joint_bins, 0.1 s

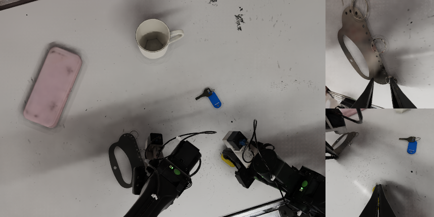R joints 41 64 7 15 -1 13, 196 -121 33, 53 51 -68, 55 -81 -19, 2. L joints -54 108 63 -54 -14 -36, 193 100 18, 10 29 -95, -32 -90 -30, 33. Camera 189 55 1197, 14 -4 -99, -29 -96 0

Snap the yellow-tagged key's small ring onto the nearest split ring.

124 117 135 110 125 125 0 127 129 129 128 127 130 94
